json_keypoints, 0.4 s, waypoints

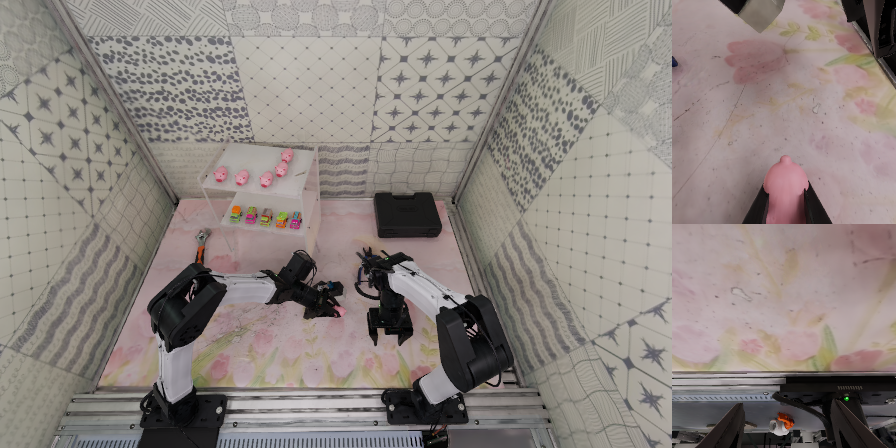R 143 -215 89, -38 0 -92, 0 -100 0, 62. L 243 -81 53, -18 -80 -57, -98 16 7, 22. Camera -119 -69 903, 63 -1 -77, -1 -100 1
{"right": {"points": [188.9, -214.4, 200.0, 143.3, -173.5, 88.9, 143.1, -256.0, 89.2]}, "left": {"points": [263.7, 15.0, 121.5, 221.9, -77.7, 54.4, 263.3, -84.6, 51.4]}}

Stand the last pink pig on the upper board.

{"right": {"points": [189.0, -214.3, 199.9, 143.2, -173.0, 88.9, 143.1, -256.4, 89.2]}, "left": {"points": [281.5, 78.3, 242.3, 281.6, -11.9, 160.8, 318.1, 0.8, 156.0]}}
